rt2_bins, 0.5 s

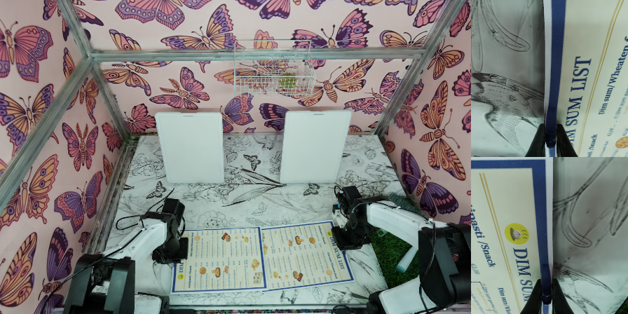R 211 -270 19, -5 -1 -100, 10 -100 1, 8. L 175 281 23, -2 2 -100, 4 -100 -2, 8. Camera -117 85 888, 64 0 -77, -1 -100 0

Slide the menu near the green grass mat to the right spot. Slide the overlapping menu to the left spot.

0 129 128 128 127 128 129 255 128 128 128 128 128 128 255
